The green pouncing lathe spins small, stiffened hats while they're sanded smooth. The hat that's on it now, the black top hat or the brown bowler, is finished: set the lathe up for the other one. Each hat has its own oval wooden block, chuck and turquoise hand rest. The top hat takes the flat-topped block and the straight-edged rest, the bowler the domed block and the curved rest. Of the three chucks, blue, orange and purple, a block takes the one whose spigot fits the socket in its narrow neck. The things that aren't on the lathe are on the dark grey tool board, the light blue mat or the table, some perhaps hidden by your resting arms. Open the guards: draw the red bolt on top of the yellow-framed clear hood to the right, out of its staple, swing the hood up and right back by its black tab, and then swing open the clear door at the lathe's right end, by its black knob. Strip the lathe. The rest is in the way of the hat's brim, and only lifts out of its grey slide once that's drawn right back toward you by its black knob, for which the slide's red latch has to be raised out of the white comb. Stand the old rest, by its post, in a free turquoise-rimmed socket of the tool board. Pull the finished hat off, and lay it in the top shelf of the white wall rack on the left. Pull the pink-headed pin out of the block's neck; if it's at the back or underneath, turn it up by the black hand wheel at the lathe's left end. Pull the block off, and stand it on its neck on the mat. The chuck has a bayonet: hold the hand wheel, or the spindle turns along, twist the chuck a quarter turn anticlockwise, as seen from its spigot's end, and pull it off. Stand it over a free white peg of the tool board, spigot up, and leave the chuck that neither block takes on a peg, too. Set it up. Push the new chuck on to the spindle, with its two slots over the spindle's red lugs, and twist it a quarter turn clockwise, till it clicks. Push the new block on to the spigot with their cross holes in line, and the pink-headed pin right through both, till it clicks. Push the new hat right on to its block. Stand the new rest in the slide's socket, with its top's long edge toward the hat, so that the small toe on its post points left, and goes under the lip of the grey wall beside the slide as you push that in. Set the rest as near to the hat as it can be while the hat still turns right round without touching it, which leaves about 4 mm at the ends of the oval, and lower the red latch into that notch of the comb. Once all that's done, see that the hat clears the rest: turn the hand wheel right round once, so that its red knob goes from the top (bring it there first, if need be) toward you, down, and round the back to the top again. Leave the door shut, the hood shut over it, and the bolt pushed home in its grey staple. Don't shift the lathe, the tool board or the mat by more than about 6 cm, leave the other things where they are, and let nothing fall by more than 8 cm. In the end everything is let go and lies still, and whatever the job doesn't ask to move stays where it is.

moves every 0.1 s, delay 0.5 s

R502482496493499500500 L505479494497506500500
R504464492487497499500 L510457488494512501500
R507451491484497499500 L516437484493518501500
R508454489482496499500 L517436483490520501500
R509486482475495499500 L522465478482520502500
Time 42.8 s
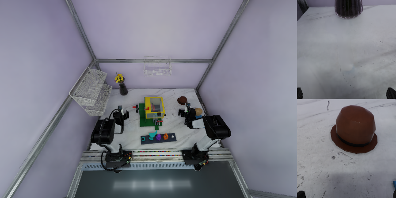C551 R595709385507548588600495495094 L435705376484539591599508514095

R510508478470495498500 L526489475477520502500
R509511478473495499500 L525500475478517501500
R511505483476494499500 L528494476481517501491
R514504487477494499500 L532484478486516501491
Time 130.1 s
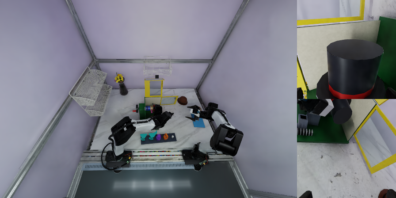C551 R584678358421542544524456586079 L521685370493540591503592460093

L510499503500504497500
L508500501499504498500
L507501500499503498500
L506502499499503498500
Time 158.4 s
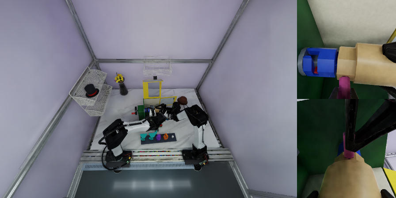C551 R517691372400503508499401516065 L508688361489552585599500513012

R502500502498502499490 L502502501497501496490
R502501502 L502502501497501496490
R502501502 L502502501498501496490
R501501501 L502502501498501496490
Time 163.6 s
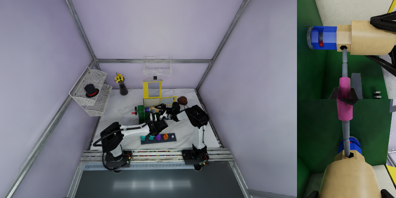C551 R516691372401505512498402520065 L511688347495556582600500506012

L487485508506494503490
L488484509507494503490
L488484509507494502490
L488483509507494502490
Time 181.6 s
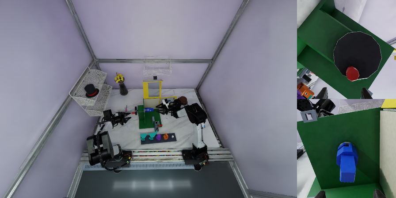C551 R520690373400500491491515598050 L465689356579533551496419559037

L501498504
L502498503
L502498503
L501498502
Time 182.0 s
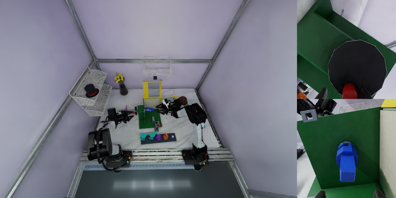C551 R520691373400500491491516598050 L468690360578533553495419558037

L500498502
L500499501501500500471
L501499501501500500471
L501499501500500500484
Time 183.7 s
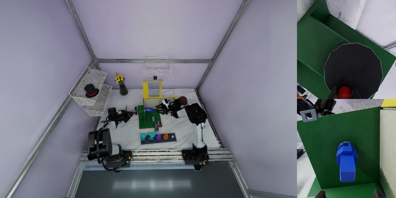C551 R520691373400500491491516598050 L468689361577533554495418557016

L499479513508501500490
L499480515508501500490
L499484513507501500490
L499487513506501500490
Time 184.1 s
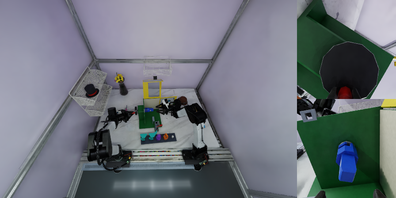C551 R520691373400500491491516598050 L468688362577533555495417556016

L499489512506502500490
L500490510505502500490
L500494509505501500490
L500497508505501500490
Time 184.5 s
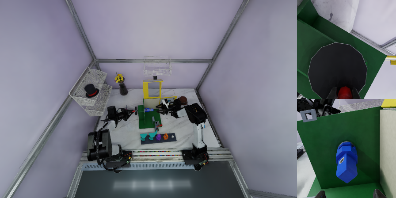C551 R520691373400500491491516598050 L468685365576530557495415552016

L500499508505501500490
L500499506503501500490
L500499503
hold
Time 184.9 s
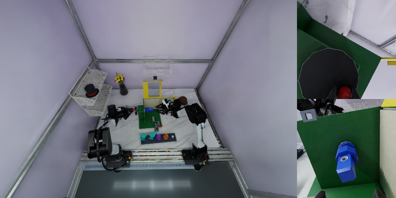C551 R520691373400500491491516598050 L468684367576529558495414550016

hold
hold
R485499497503500500500
R471497495505500500500
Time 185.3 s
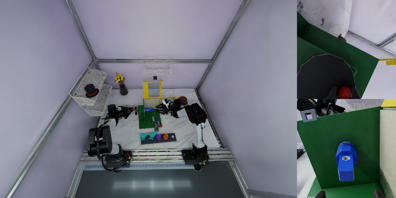C551 R520691373400500491491516598050 L467684369576527559496412547016

R464497494505500500500
R466499497503500500500
R477501502
R485504505500503500500
R493508505498503499500
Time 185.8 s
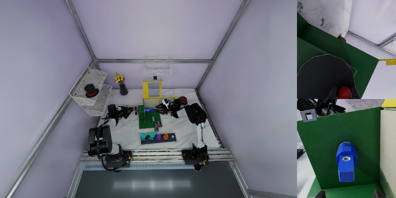C551 R517690372400500490490514598050 L467684369576527559496412547016

R497510504498503499500
R498511502498502499500
R498511501498502498500
R498511501498501498500
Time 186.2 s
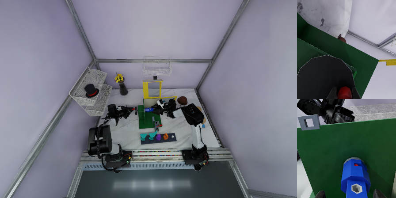C551 R508687370401500488488509599050 L467684369576527558496412547016

R498511500497501499500
R498510500498501499460
R499508500498500499460
R500504500499500500470
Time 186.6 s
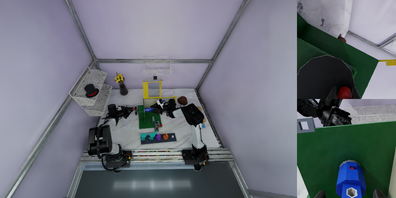C551 R507687371401500490490509599050 L467684369576528558496412547016

R500503499499500500478
R500503499499500500478
R500503499499500499478
R500503499
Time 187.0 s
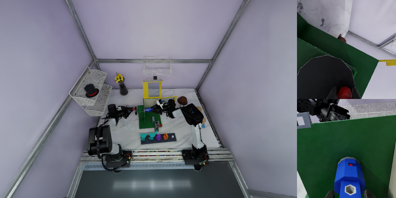C551 R507689371400501491491510599022 L467684369576528558496412547016

R500503499
R500503499
R500502499
R500502499515500501490
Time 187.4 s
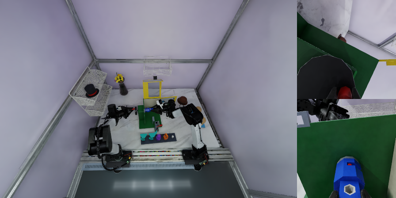C551 R507689371400500491491510599022 L467684369577528558496412547016

R500502499531500502490
R500502499544500503490
R500502499552500504490
R500502500555500505490
R500502500557500505490
R500502501558501505490
R500502501559501505490
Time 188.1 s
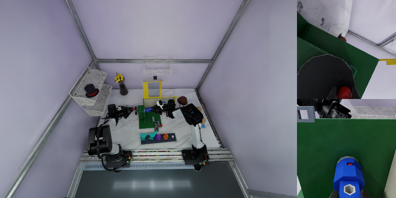C551 R507689371400500490491488599022 L467684369577527558496412547016

R500501501559501505490
R500501502559501505490
R500501502559501506490
R499500502559502506490
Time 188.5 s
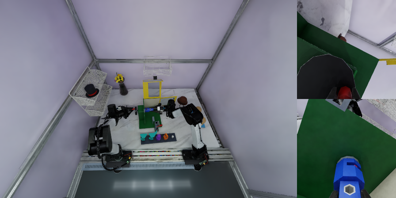C551 R507689371401501490491439579022 L467684369577527558496412547016

R499500502543502504490
R499499503528502503490
R503499503511502502490
R506499503501502501490
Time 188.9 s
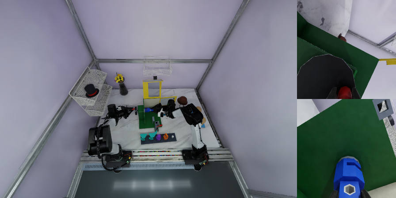C551 R507690371401501489495406534022 L467684369577527558496412547016

R513498504
R518499504
R517498503
R520498504
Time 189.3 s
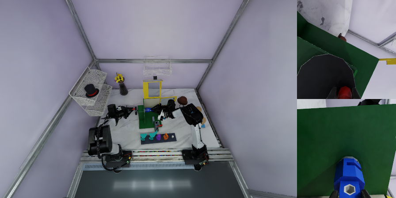C551 R507690370401501490498400503022 L468684369577527558496412547016

R520498503
R521498503
R522498503
R524498503
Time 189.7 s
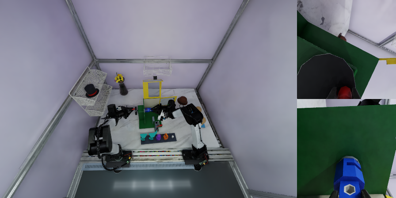C551 R508690371400501491499400503022 L468684369577527557496412547016

R527498503
R529498504
R528498504
R528497504
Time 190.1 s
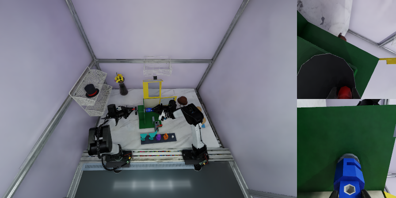C551 R509690371400501491499400503022 L468684369577527557496412547016

R526497504
R514496502
R505491499
R502489497503498501490
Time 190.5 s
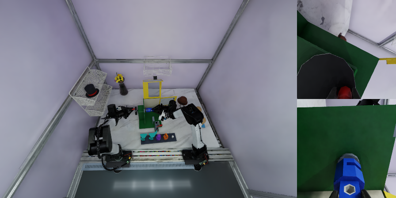C551 R510690371400500492499400503022 L468684369577527557496412547016

R502489498503498501490
R502489499503499501490
R501490499503500501490
R500492500
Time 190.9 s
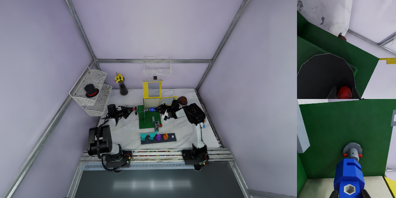C551 R517692373400502493498400507022 L468684369577527557496412547016

R500496500
hold
hold
hold
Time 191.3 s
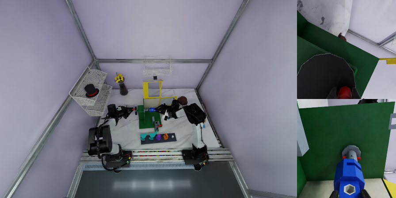C551 R517691372400501491498400506022 L468684369577527557496412547016

hold
hold
hold
hold
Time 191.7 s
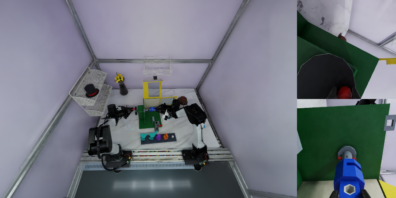C551 R517690372400501491499400505022 L468684369577527558496412547016

R505494493497504495490
R510488485493508490490
R514482480490511485490
R516484481488513482490
R518498480484514480490
R520513478480515478490
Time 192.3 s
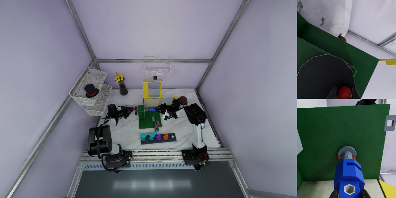C551 R517690371400502492498400505022 L467684369577527558496412547016

R521521476478515477490
R522521476479515477490
R525522474480514478490
R525523472481513478490
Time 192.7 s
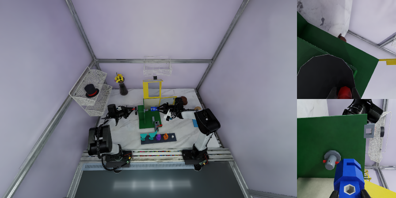C551 R522676364401513503487401508022 L467684369577527558496412547016

R526524470480512477490
R526523469481511477490
R526521469481510476490
R526517470483509476490
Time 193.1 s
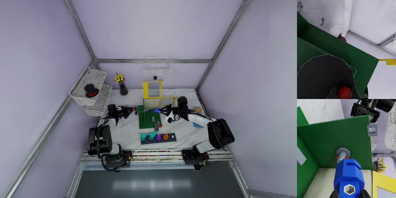C551 R528676358407533516472407525022 L467684369577527558496412547016

R526512471484508475490
R527510471485507475490
R528509470486505474490
R529510469486504474490
